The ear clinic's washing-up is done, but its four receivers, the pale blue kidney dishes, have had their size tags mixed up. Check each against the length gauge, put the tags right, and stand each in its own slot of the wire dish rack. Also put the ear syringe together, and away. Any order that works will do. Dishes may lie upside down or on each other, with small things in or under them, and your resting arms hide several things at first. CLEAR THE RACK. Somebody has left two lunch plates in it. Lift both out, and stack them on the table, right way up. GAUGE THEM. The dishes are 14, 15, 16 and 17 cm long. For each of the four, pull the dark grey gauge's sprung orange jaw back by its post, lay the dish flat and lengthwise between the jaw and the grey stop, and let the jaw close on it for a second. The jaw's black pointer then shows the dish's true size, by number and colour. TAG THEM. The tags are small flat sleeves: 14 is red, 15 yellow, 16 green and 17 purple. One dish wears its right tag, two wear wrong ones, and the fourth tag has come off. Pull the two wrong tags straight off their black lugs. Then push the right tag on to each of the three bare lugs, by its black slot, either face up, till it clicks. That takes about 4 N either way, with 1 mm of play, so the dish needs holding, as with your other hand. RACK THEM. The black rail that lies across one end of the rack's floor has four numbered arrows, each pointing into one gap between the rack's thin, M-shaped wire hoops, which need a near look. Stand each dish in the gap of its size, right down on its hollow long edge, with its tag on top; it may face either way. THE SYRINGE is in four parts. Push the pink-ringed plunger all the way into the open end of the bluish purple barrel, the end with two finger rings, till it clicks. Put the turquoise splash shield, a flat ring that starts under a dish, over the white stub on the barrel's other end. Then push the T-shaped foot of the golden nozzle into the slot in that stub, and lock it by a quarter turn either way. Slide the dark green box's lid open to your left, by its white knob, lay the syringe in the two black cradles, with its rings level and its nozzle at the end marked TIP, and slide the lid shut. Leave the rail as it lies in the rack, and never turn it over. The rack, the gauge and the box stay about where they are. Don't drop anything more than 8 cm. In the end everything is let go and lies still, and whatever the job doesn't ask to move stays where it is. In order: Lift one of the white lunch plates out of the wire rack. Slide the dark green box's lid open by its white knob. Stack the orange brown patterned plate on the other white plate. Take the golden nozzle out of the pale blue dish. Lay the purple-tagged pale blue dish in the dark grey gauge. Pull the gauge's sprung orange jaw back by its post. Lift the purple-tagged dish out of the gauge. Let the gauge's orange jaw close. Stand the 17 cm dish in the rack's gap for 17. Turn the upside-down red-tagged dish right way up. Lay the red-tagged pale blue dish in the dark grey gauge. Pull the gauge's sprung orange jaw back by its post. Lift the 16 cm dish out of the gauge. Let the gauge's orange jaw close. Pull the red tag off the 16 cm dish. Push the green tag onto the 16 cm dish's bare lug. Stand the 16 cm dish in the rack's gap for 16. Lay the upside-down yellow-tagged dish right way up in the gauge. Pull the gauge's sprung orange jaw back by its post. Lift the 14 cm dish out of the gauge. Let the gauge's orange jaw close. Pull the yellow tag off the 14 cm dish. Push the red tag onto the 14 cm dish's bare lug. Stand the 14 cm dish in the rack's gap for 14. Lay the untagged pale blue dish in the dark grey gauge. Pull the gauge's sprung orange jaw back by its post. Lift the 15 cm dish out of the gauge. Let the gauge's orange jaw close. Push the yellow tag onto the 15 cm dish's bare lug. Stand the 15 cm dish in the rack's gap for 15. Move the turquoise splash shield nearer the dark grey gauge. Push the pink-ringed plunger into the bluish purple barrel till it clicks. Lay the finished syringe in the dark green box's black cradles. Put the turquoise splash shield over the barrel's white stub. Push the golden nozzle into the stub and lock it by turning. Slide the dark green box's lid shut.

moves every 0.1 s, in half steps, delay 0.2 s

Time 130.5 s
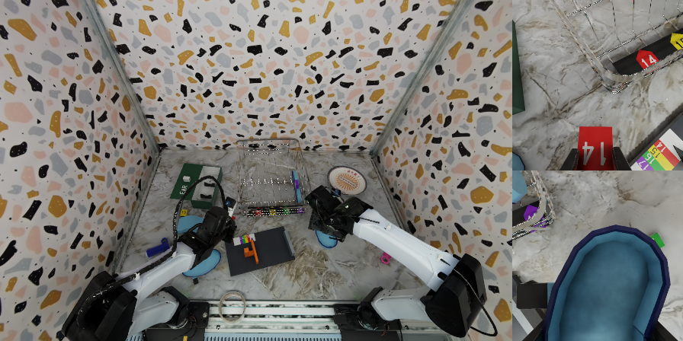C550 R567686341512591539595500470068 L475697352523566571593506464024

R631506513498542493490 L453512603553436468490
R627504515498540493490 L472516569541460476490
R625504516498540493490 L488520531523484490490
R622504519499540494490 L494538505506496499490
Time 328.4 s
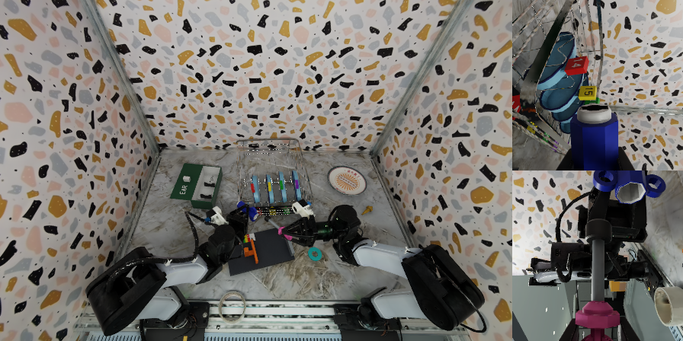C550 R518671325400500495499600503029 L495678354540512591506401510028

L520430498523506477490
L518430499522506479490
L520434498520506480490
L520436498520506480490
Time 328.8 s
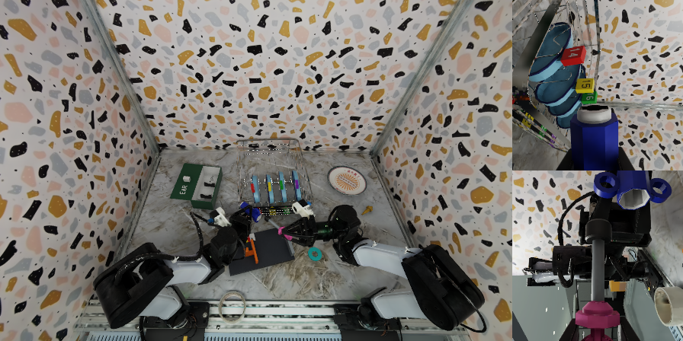C550 R518671325400500495499600503029 L497677353541510591505400509028

L517440498519506482490
L513446500516504482490
L512456501513504487490
L509464502509502489490
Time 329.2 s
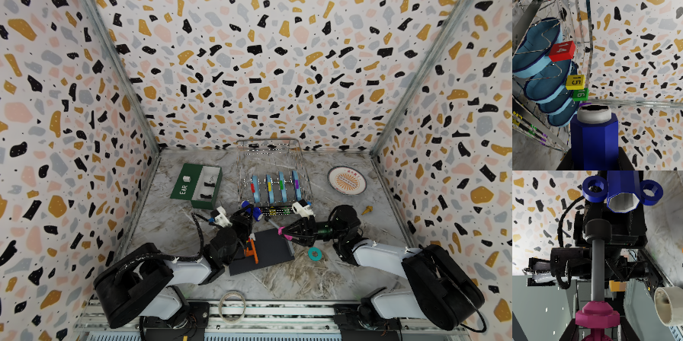C550 R518671325400500495499600503029 L498675353542506591502400506028

L506474502506502492490
L504486501
L501496498
hold
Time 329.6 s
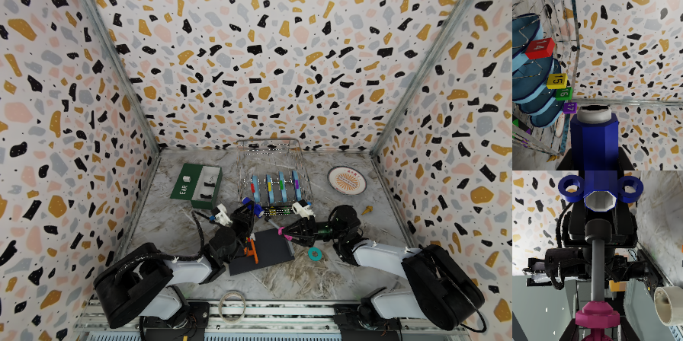C550 R518671325400500495499600503029 L499670353542499591497400500028

hold
hold
R489500507503500500490
R480498512503502500490
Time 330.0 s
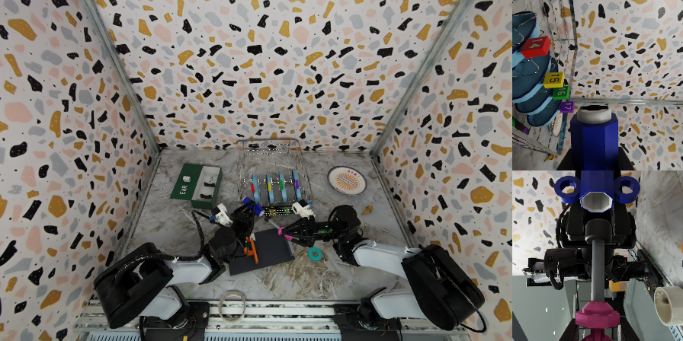C550 R518671325400500495499600503029 L499669353543498590496400500028

R477496517
R477486523506502502490
R484480523508504503490
R489478517508502503490
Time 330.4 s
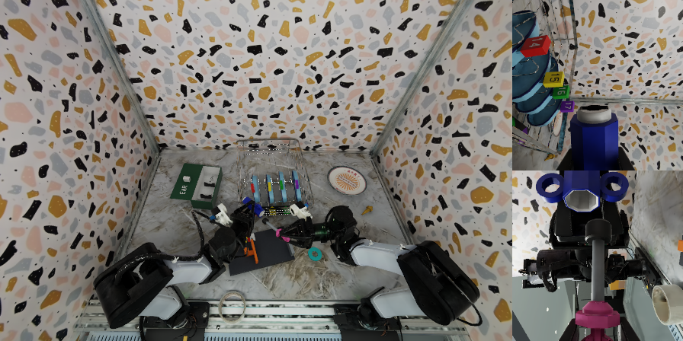C550 R516673325400501494501600501029 L499669353543498590496400500028

R493480512508502503490
R494480511508502503490
R494480511508502503490
R494480511508502503490
R494482511508502503490
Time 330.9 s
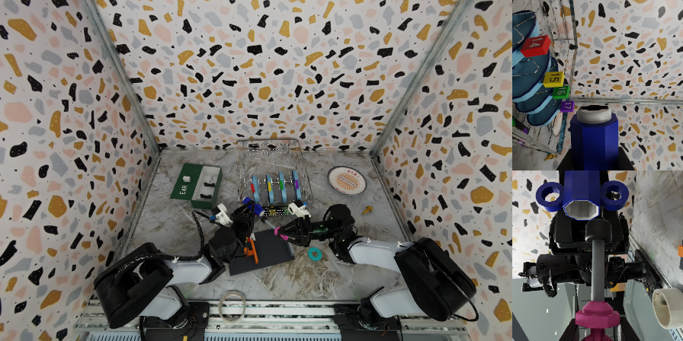C550 R515673326400501494501600501029 L499669353543498590496400500028

R498488506
R499494502
hold
L500504500
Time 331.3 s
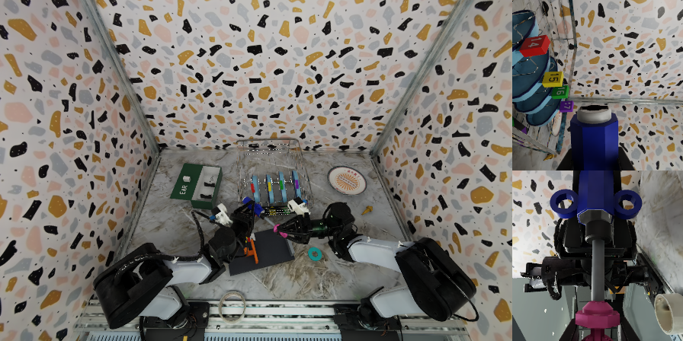C550 R514671328400500495500600504029 L499669353543498590496400500028

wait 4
R498496503
R496496505
R493496509
R491500511
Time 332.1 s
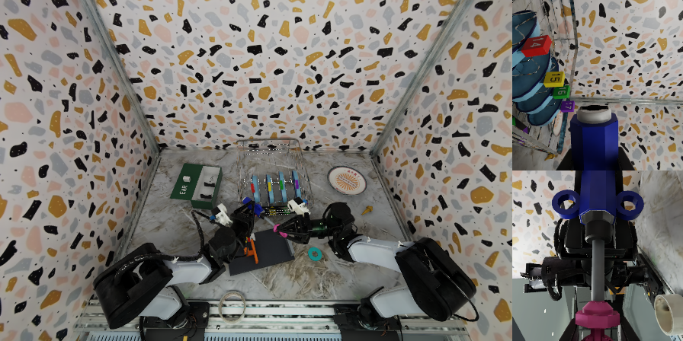C550 R514671328400500495500600504029 L499669353543498590496400500028

R490504513
R490506513498498499490
R491504511
R494504508 L505500496
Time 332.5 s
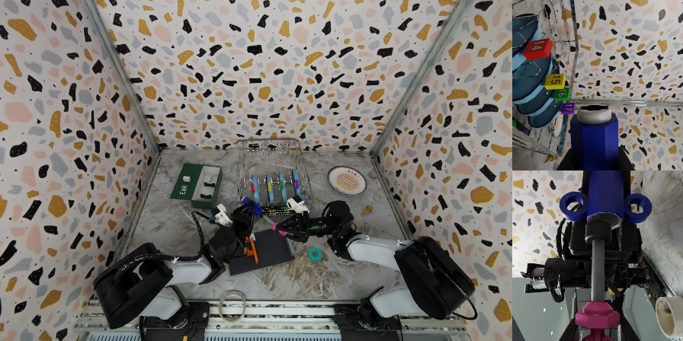C550 R513670329400500495499600505029 L499669353542499591496400500028

R496504505 L509500495
R496504505 L509500495
R496504505 L508500496
R496504505 L508500496
R496504505 L508500496
R498504506 L508500496
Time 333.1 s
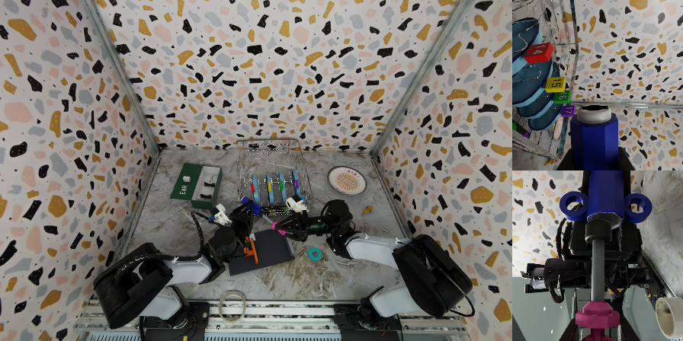C550 R513670329400500494499600505029 L498669354541499591496400500028

R498504506 L509500495
R499504504 L509500495
R499504504 L509500495
R500504503 L509500495
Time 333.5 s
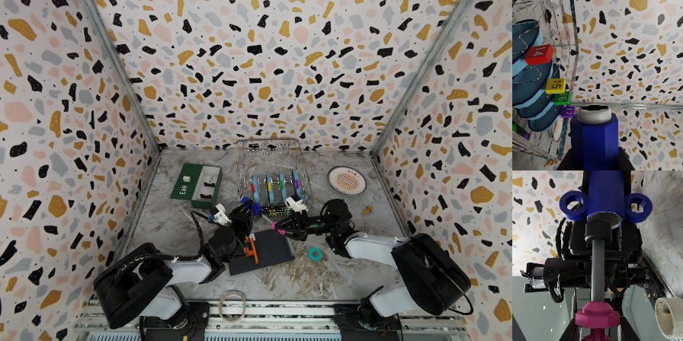C550 R512670329400500493499600505029 L498669354540499591496400500028

R499504504 L509500495
R499504504 L509500495
R500504503 L509500495
R500502503 L509498495
R500502503 L509498495
R500502503 L509498495
R500502503 L509498495
R504502498 L508498496
R509502495 L508498496
R513502490498504499490 L508498496
R518502484 L508498496
R517502485 L508498496
R514504488 L504498498
R511504493
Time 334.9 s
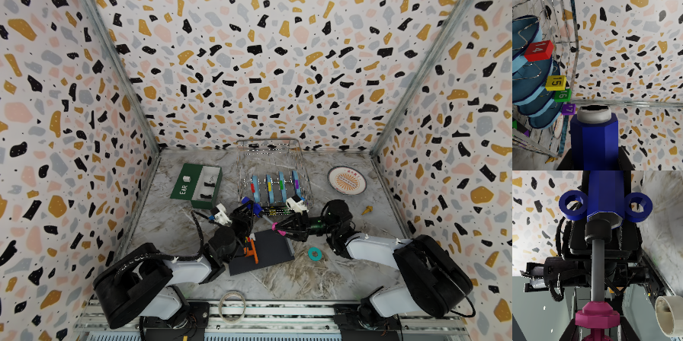C550 R513670328400500493500600505029 L499670353543499591496400500028

R511504493 L496498502
R511504493
R511504493
R508504493 L496498502
R505504494 L494498505
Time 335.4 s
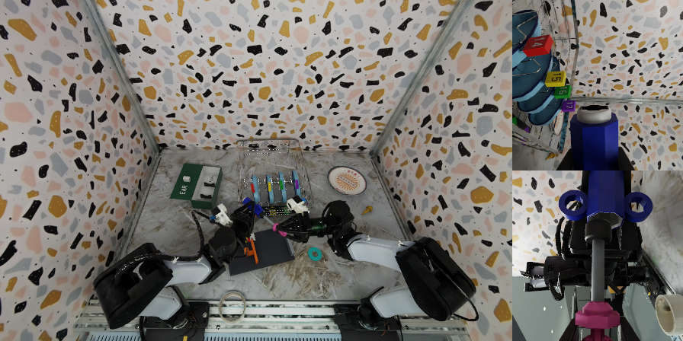C550 R514670328400500494500600505029 L500670353544499590496400501028

R502504497 L491498505
R502502497 L491498505500494500490
L489498507500494500490
L491498505500494500490
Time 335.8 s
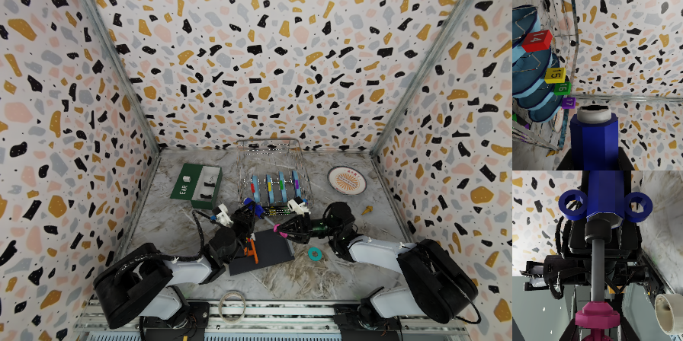C550 R514670327400500494500600505029 L500670352545499589496400501028

L491498505500494500490
L491498505500494500490
L491498505500494500490
R502502497500500500490 L491498505500494500490
R505502496 L491498505500494500490
R505504496499502502490 L491498505
R505500496 L491500505
R504496495 L492500507
R502490497 L494500505
R501488498 L495502504
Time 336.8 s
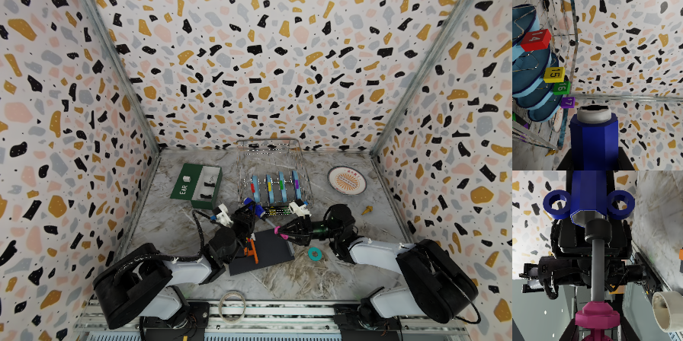C550 R515673327400501496501600502029 L500669352545499589496400500028

R501486498 L498502503
R501486498
R500488497
R500488497
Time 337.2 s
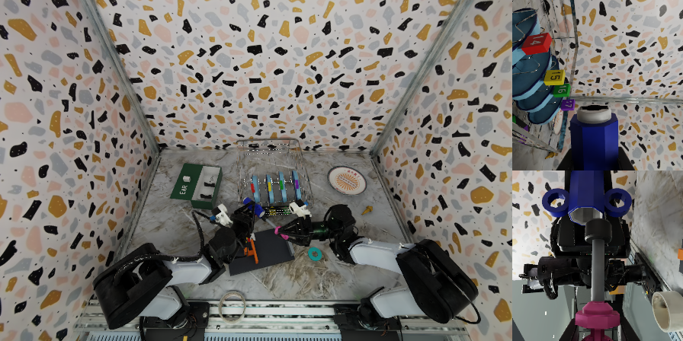C550 R515673327400501496501600502029 L500669353544499590496400500028

R500492497
R500494497
hold
hold
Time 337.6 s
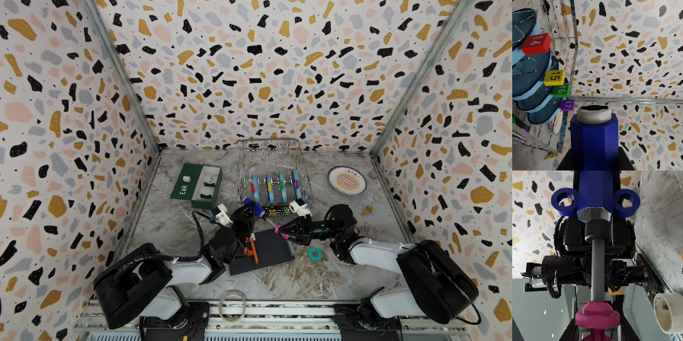C550 R515671327400500496500600504029 L500669353544498590496400500028

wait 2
R495500504
R492498507
R489500511498498499490
R485498516
R482500519
R482500519
R486502515
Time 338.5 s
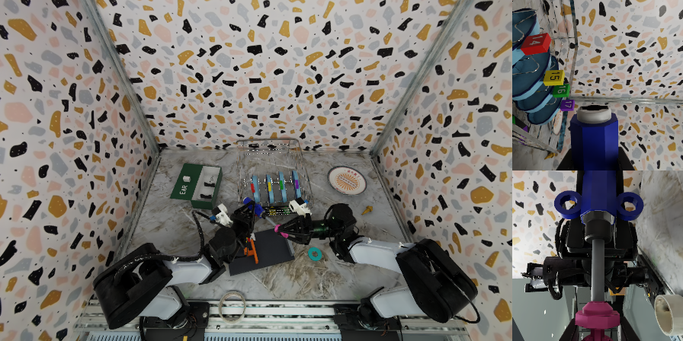C550 R515671328400499496499600505029 L500669353544498590496400500028

R490502510
R491500508
R491500508
R491500508
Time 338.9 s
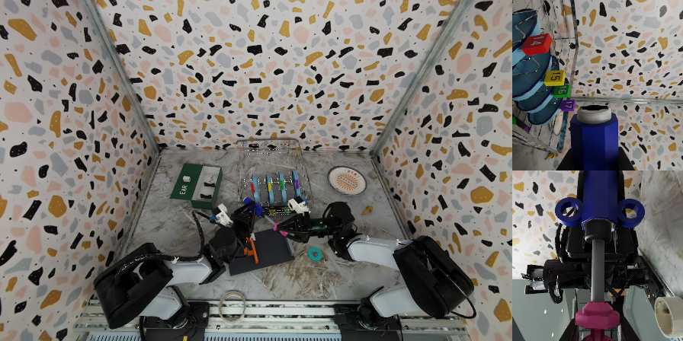C550 R514671329400499496499600504029 L500669353544499590496400500028

R491500508
R492500507
R494500505
R498502503
hold
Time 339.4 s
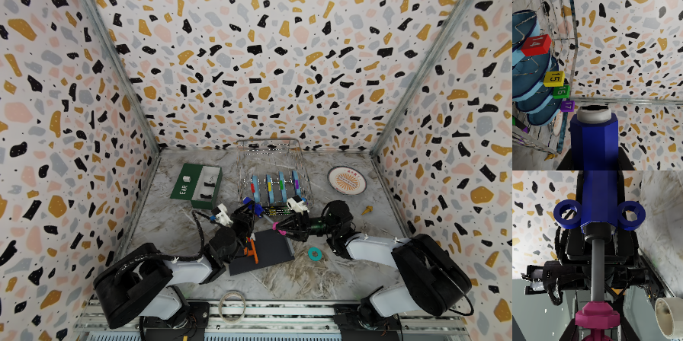C550 R513671329400500495499600504029 L500669353543498590496400500028

hold
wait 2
R490502510
R480502520
R471500531
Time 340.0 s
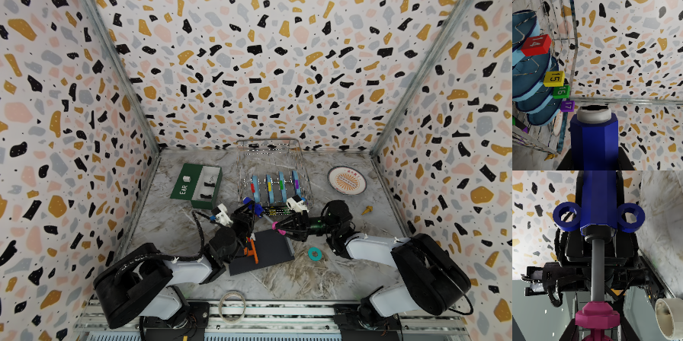C550 R513671330400500495500600504029 L500669353543498590496400500028

R466500537
R465500536
R463502537
R467502535500498500490
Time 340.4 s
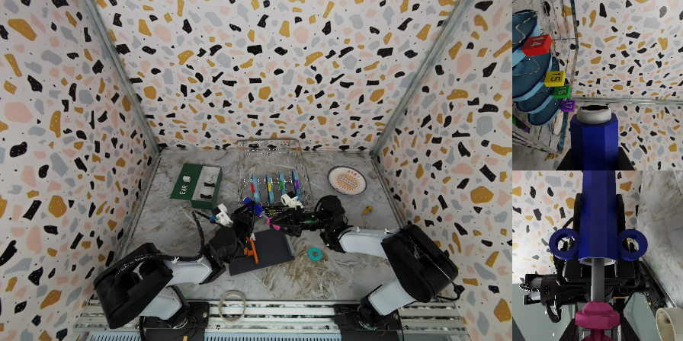C550 R508671335400500495500600503029 L500669353543499590496400500028

R472502536500496500490
R476502534500494500490
R477502533498492499490
R478502538 L506500495
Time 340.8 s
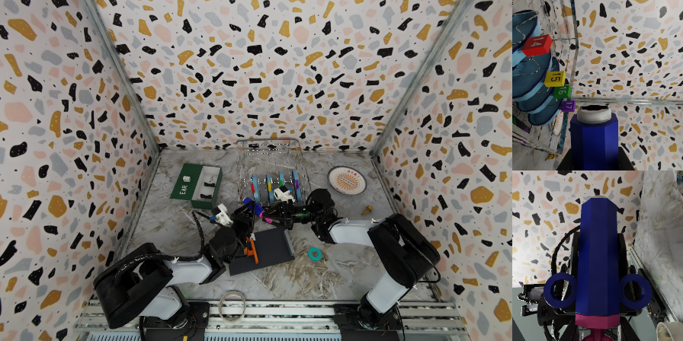C550 R502672340400500493500600503029 L499669353542499591496400500028

R478502544 L515498491500508500490
R486502537 L523500487500514500490
R491502531500510500490 L531498483500518500490
R500500520502514501490 L536498480501520498490
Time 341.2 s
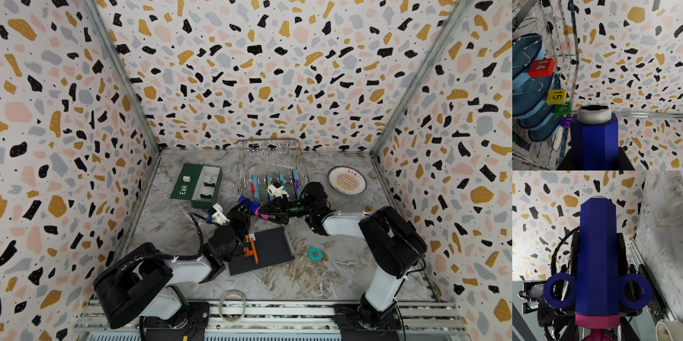C550 R499672343401500485500600503029 L495669356535499594497400500028

R506500512502516501490 L536498480501520498490
R513500500502520501490 L536498480501520498490
R523498487503522500490 L536498480501520498490
R523496480503520500490 L532496482501520498490
R522494479502516501490 L523492487502514497490
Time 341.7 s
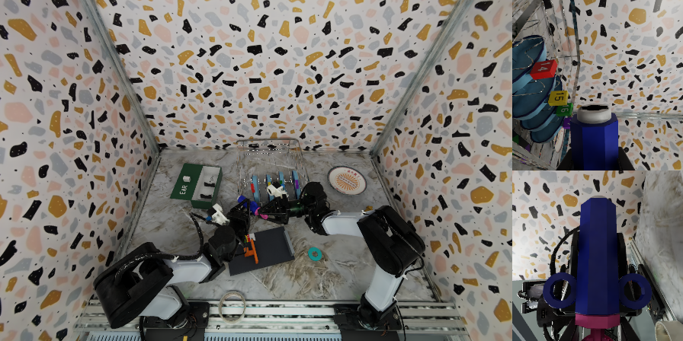C550 R500672343401500486500600503029 L496670355536500593497400501028

R511494486502512501490 L511494493501508498490
R506494492502508501490 L502494497
R502494494 L497494500
R501494496 L497494500
